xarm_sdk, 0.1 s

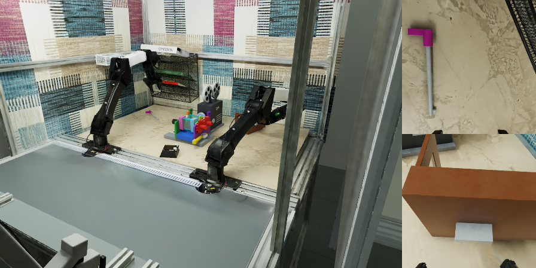R 532 -329 86, 28 79 -55, 95 -32 4, 61. L 530 365 176, 40 4 -91, 79 -51 33, 40. Camera -864 -705 576, 82 44 -37, 47 -88 0
right.set_servo_cartesian([531.8, -328.8, 86.4, 176.2, -56.8, 74.6])
right.set_gripper_position(554)
left.set_servo_cartesian([530.0, 364.7, 175.7, 160.2, -13.6, 61.9])
left.set_gripper_position(363)

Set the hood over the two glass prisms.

right.set_servo_cartesian([537.5, -329.5, 79.3, 179.9, -60.1, 70.2])
right.set_gripper_position(563)
left.set_servo_cartesian([519.0, 379.5, 163.5, 166.9, -14.7, 60.4])
left.set_gripper_position(368)
